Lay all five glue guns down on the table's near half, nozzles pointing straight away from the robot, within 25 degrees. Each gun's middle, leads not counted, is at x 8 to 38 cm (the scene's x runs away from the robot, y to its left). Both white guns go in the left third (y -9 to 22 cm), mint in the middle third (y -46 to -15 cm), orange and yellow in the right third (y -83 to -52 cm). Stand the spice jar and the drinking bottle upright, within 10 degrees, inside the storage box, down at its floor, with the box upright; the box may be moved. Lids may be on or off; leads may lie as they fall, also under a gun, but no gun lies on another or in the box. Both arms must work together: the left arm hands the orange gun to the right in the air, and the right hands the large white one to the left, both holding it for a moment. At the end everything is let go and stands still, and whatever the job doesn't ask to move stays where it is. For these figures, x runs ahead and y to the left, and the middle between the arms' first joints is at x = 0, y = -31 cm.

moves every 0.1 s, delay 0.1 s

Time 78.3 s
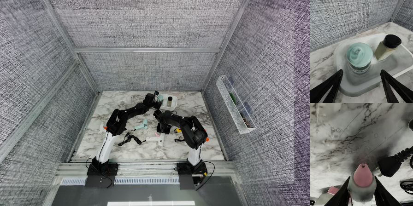C551 R516714349504600499597496475042 L503694417553550568580497440087

R488414503514475518490 L463434447506520476493
R485414502518466523490 L463441444505523474493
R483420500520460524490 L467444439505527475493
R480424501522456524490 L470444433505530475500
R476424502526455524490 L471442430506532477495
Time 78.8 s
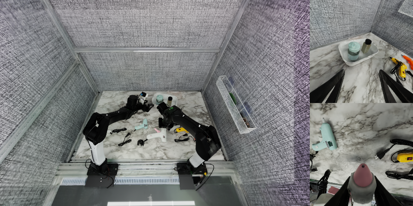C551 R514687349481597514598518512042 L486678397578532553561476424078

R473422504530454526490 L469443426506533478500
R471422505533455526490 L468446424505534481495
R469421507537455526490 L466450421505535483500
R466422508540456526490 L467455423504535485495
R466422507543456526490 L467461424504534488500
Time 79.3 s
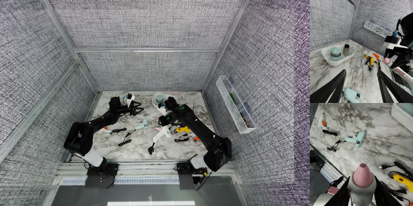C551 R508669349451584522573527562042 L473659374597508523524468409071

R466423506545458526490 L479475443503526492500
R466423505547458526490 L489486461503517496500
R466426503549460526490 L497494476502510498500
R467429501551461525490 L498498484501505500500
R468433500553463525490 L498499489
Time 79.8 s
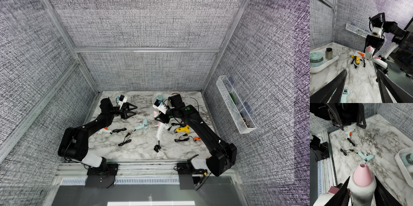C551 R499655351423560524533504594042 L469652362600500502502469405069

R469433499554464525490 L498500491
R470432499557466525490 L498500493
R471431498558468526490 L499501496
R472433497560470526490 L499502499
R473436496560471526490 L499502501
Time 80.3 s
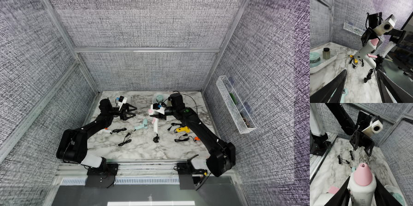C551 R489643353405526514501455589042 L468652359600501500501469405069

R475438495559474525490
R478441495559478523490
R486450492546484518490
R492454488534488514490
R497460485525492511490
